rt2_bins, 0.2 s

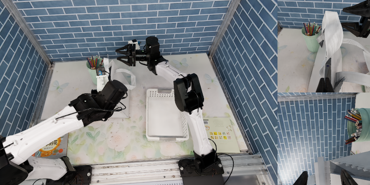R 526 55 258, 13 99 -1, -2 -1 -100, 49. L 308 104 283, 87 11 -48, 12 -99 -1, 2. Camera -113 -20 860, 55 -2 -83, -6 -100 -1

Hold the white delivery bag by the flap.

0 128 128 128 128 128 128 116 128 126 127 129 129 128 255
